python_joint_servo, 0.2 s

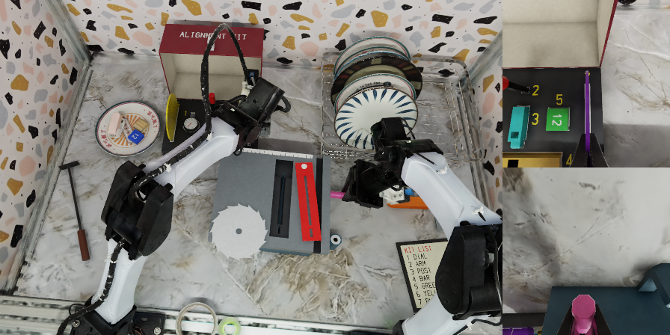R joints 10 106 75 -57 -19 103, 330 -194 69, 1 33 -94, -100 3 1, 15. L joints -33 128 108 -37 -21 -28, 502 57 114, 64 2 -77, 3 -100 -1, 3. Camera -7 22 887, 43 2 -90, 8 -100 1
right.servo_j([0.170, 1.847, 1.315, -0.993, -0.339, 1.790])
right.gripper.move(0.015)
left.servo_j([-0.578, 2.227, 1.883, -0.648, -0.369, -0.483])
left.gripper.move(0.003)

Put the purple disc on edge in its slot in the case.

right.servo_j([0.175, 1.850, 1.314, -0.982, -0.374, 1.790])
right.gripper.move(0.000)
left.servo_j([-0.578, 2.226, 1.880, -0.645, -0.370, -0.483])
left.gripper.move(0.000)
